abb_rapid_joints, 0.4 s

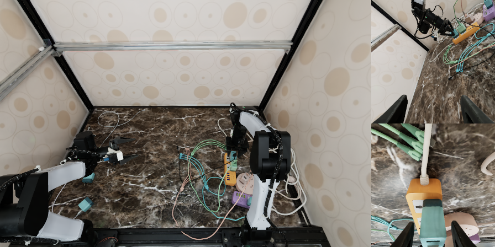R joints 0 122 97 -80 -1 7, 346 -303 69, -25 2 -97, -12 -99 1, 48. L joints 3 88 35 26 75 74, 321 162 179, 29 -95 -12, -68 -12 -73, 69. Camera -60 -58 798, 64 -1 -77, -1 -100 0
T_ROB_R: MoveAbsJ [0.1,121.6,96.9,-79.6,-0.9,6.6], vmax, fine, tool0;
T_ROB_R: g_MoveTo 47.9;
T_ROB_L: MoveAbsJ [3.4,88.5,35.1,26.3,75.1,73.5], vmax, fine, tool0;
T_ROB_L: g_MoveTo 68.6;

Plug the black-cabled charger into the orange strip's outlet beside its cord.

T_ROB_R: MoveAbsJ [0.2,116.7,102.9,-86.4,-0.9,6.6], vmax, fine, tool0;
T_ROB_R: g_MoveTo 48.2;
T_ROB_L: g_MoveTo 69.8;
